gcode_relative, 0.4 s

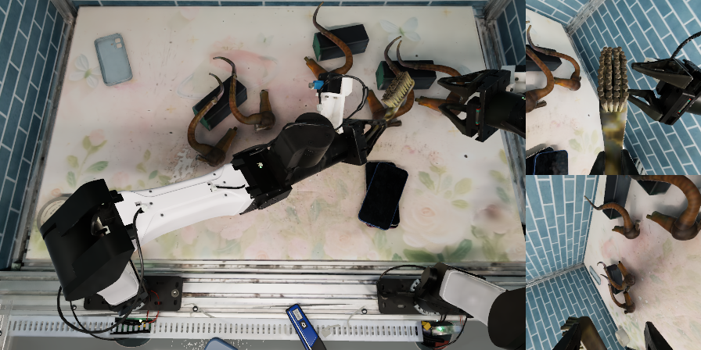R 331 -287 255, 61 56 -56, -48 -30 -83, 50. L 271 -162 252, 49 -84 -21, -44 -45 77, 14. Camera -30 22 843, 34 2 -94, 1 -100 -1

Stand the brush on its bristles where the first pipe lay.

T1 G91 G1 X-22.6 Y5.2 Z11.1 A5.9 B-6.7 C2.4 S50.0
T2 G91 G1 X-3.6 Y-25.1 Z37.1 A-24.0 B23.8 C1.4 S0.0
